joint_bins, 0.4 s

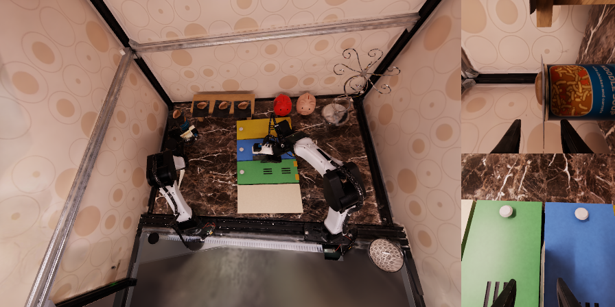R joints 32 112 82 -42 -38 -62, 332 -22 99, -7 66 -75, 100 8 -1, 42. L joints 16 127 52 75 3 90, 522 451 115, 97 24 1, 0 1 -100, 41. Camera 0 0 962, 37 15 -92, 5 -99 -14

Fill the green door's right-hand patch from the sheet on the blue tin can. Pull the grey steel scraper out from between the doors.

128 128 128 128 128 128 11 128 128 128 128 128 129 12
